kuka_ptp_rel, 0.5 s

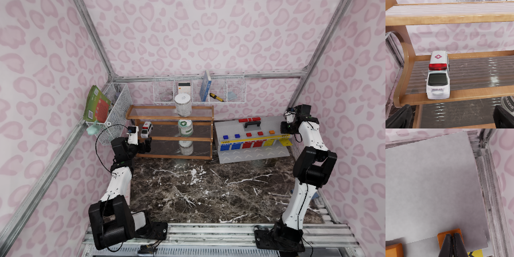R joints -16 126 116 -47 -7 -10, 545 -440 148, 56 -3 -83, -6 -100 -1, 0. L joints 21 70 42 8 25 8, 387 378 227, 94 -9 -32, -10 -100 1, 88. Camera -133 25 898, 66 9 -74, 8 -100 -5

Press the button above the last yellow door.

L: PTP_REL {A1 1.31, A2 5.38, A3 4.13, A4 1.36, A5 -0.90, A6 -0.96}
L: GRIP(89.2)
